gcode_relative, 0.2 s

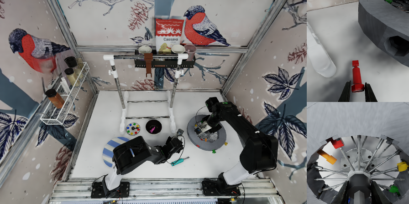R 299 -268 131, 2 1 -100, 87 50 2, 32. L 279 -102 50, 68 -55 -48, -61 -79 4, 19. Camera -93 87 894, 63 -2 -77, -1 -100 1

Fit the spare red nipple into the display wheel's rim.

T1 G91 G1 X0.0 Y1.1 Z0.2 A0.0 B0.0 C0.2 S0.0
T2 G91 G1 X1.3 Y6.9 Z6.1 A-3.6 B4.0 C-6.2 S0.0
